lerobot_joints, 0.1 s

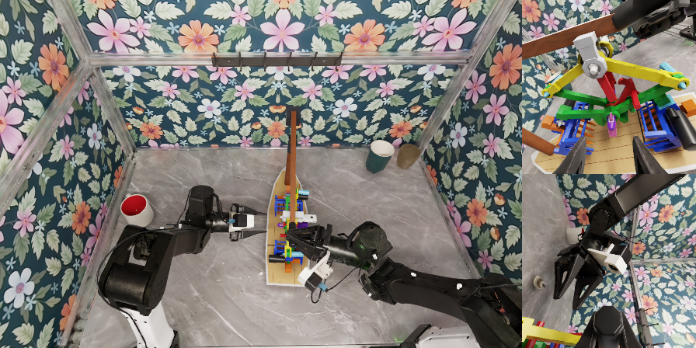R joints 36 78 25 54 -36 -88, 244 -9 218, 31 95 0, 3 -1 100, 18. L joints -13 102 44 33 71 52, 325 64 145, 5 -99 -15, -89 2 -46, 45. Camera -107 72 900, 63 -1 -78, -1 -100 0
{"right_j1.pos": 35.9, "right_j2.pos": 77.8, "right_j3.pos": 24.6, "right_j4.pos": 54.1, "right_j5.pos": -36.1, "right_j6.pos": -88.1, "right_grip.pos": 19, "left_j1.pos": -12.7, "left_j2.pos": 101.9, "left_j3.pos": 44.3, "left_j4.pos": 32.7, "left_j5.pos": 71.4, "left_j6.pos": 51.8, "left_grip.pos": 47}

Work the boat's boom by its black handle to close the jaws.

{"right_j1.pos": 35.9, "right_j2.pos": 77.8, "right_j3.pos": 24.6, "right_j4.pos": 54.1, "right_j5.pos": -36.1, "right_j6.pos": -88.2, "right_grip.pos": 5, "left_j1.pos": -14.4, "left_j2.pos": 99.4, "left_j3.pos": 43.3, "left_j4.pos": 28.8, "left_j5.pos": 68.7, "left_j6.pos": 55.9, "left_grip.pos": 48}
